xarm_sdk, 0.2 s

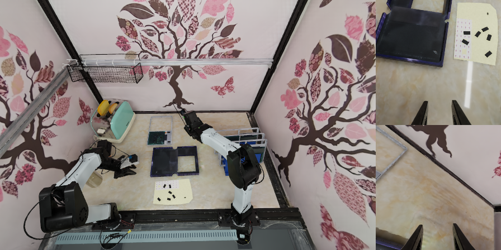R 472 -100 183, 78 -1 -62, 37 -80 48, 38. L 217 230 109, 10 -59 -80, -98 -18 1, 29. Camera -127 -62 892, 64 0 -77, -2 -100 -1
right.set_servo_cartesian([472.1, -99.8, 182.8, 142.6, -38.5, 50.4])
right.set_gripper_position(348)
left.set_servo_cartesian([217.4, 230.5, 108.6, 179.2, -37.1, -79.3])
left.set_gripper_position(268)

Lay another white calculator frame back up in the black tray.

right.set_servo_cartesian([445.0, -132.9, 203.5, 136.4, -36.3, 61.2])
right.set_gripper_position(349)
left.set_servo_cartesian([217.1, 230.4, 108.6, 179.1, -37.1, -79.2])
left.set_gripper_position(266)
